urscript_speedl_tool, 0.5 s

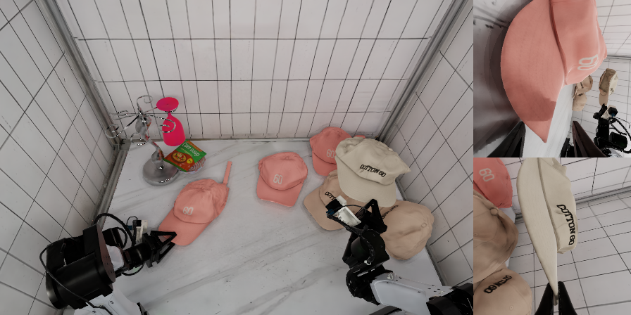R 389 702 406, 50 -5 86, 15 -98 -14, 4. L -216 867 371, 75 35 56, 28 -94 22, 46. Camera 903, 0 77 64, 100 0 0

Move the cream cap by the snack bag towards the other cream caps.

speedl(in_tool([0.000, 0.000, 0.000, 0.00, 0.00, 0.00]), a=5) # right
rq_move(255) # right
speedl(in_tool([-0.003, -0.015, -0.057, -0.01, 0.00, 0.00]), a=5) # left
rq_move(128) # left
